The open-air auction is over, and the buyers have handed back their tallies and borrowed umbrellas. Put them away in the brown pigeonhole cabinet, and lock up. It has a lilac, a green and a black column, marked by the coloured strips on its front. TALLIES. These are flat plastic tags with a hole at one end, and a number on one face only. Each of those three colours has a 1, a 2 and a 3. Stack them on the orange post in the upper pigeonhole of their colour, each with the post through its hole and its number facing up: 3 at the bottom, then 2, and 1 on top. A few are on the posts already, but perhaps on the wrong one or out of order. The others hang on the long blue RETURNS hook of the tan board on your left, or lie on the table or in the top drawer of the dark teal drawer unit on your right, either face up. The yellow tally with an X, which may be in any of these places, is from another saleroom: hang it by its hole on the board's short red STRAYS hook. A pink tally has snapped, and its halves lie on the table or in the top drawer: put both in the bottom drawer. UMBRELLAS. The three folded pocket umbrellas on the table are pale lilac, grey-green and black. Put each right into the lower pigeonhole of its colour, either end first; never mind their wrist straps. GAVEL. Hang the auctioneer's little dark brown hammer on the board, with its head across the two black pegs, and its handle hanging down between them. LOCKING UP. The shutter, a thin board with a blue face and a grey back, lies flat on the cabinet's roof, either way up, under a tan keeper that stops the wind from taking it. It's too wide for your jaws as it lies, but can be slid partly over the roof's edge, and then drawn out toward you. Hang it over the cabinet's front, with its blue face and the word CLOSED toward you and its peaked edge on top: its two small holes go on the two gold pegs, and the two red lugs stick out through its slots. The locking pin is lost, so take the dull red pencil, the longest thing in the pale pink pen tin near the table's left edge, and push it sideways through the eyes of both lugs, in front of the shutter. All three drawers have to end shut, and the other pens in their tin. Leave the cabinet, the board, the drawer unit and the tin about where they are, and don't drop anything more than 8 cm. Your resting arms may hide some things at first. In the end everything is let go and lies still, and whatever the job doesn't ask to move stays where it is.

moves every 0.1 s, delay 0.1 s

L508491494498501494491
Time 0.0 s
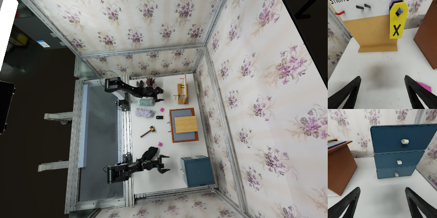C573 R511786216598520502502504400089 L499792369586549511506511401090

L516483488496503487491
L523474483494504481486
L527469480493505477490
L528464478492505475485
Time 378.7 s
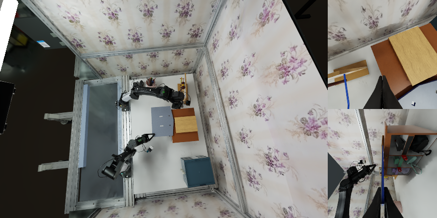C573 R480772275591499541501600501005 L538756328558580482471499404000

R494503506
R495503507
R494503508
R496503508
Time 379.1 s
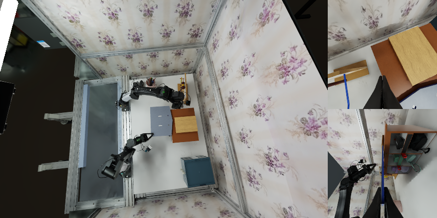C573 R478772275591499540501600501005 L538756328558580482471499404000

R499503507
R501503506
R501504505
R501504506
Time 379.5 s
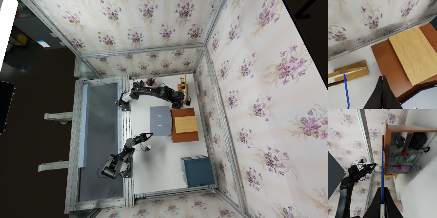C573 R477772276592499540501600501005 L538756328558580482471499404000

R501504506
R501504505
R500504503
R500503502
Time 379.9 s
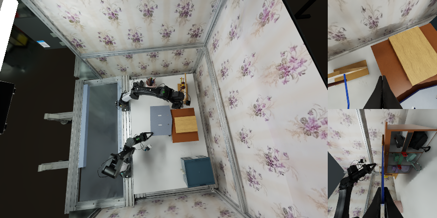C573 R477772277592499539501600501005 L538756328558580482471499404000

hold
hold
hold
hold
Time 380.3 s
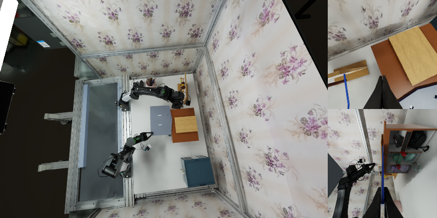C573 R477773277592500540500600500005 L538756328558580482471499404000

R491494501494499495495
R481489502486499491495
R474484503480498487495
R472481500477499485495
R475482496475501484495
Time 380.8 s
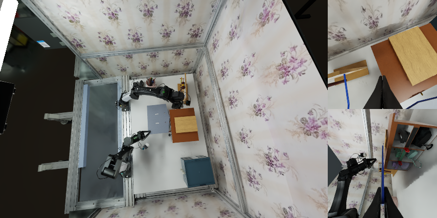C573 R471769280590497544508599491005 L538756328558580482471499404000

R476485495473501484495
R477488494471502484495
R478489494471502484495
R479490495470502483495
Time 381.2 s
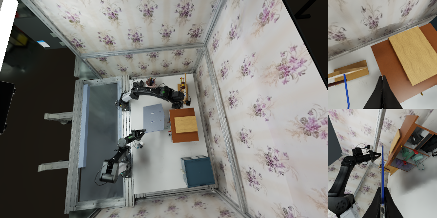C573 R460762282588493547525592468005 L538756328558580482471499404000

R479490496470502483495
R480490497471501483495 L486499499496497505514
R481489498472501483495 L472499498491493511507
R483488499472501483495 L460499497487490516506
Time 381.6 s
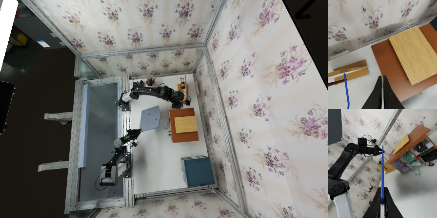C573 R454759282586492550537578449005 L537755328557580482472498404006

R483488500472501483495 L452503495484488520500
R484487501473501483495 L450510494483488523507
R484488502473500483495 L449515493482488525506
R486490502473500483495 L449516493482488526508
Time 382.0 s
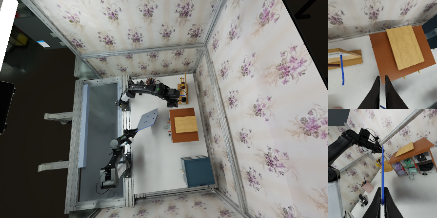C573 R448756283584491553548556433005 L525750328550584476484482403012

R486490503473500483495 L449515493482487526505
R487490503474500483495 L449512494482487525507
R488491504474499482495 L448510493482487525505
R490492503474499482495 L449509493481487525507
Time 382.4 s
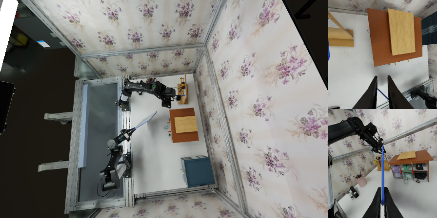C573 R443754285582492556556530423005 L511751327536588468501465406021

R490492503474499483495 L450509492481487525505
R490492504474499483495 L450509492481487526507
R491493505474499483495 L450509492481487526505
R492496505473499483495 L449507491481487526507
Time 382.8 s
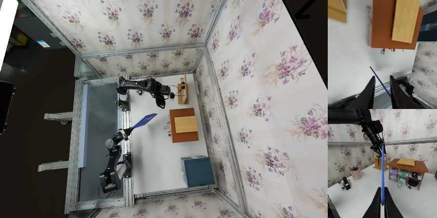C573 R439752286580493560560499420005 L495750326524587456523451416031

R493497504474498483495 L450506491482488525505
R495497503481499488495 L464506492486491520500
R496497502483499489495 L468507492487492519505
R496496503484499490495 L471509492488493518505
